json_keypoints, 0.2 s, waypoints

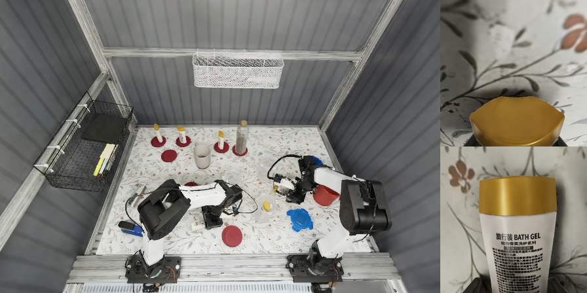R 284 -278 15, 9 19 -98, 86 -50 -2, 50. L 167 108 17, -7 28 -96, -97 -24 1, 52. Camera -125 66 893, 63 -2 -78, -1 -100 1
{"right": {"points": [273.3, -300.4, 132.1, 253.1, -260.3, 15.3, 313.9, -295.6, 13.9]}, "left": {"points": [175.4, 74.9, 132.3, 131.8, 99.4, 17.4, 201.6, 116.4, 17.0]}}

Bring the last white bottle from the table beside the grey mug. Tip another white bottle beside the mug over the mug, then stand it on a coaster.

{"right": {"points": [274.7, -298.1, 133.9, 266.2, -263.4, 16.6, 308.9, -288.7, 16.6]}, "left": {"points": [173.9, 77.8, 129.9, 140.6, 106.0, 15.4, 188.9, 118.0, 15.1]}}
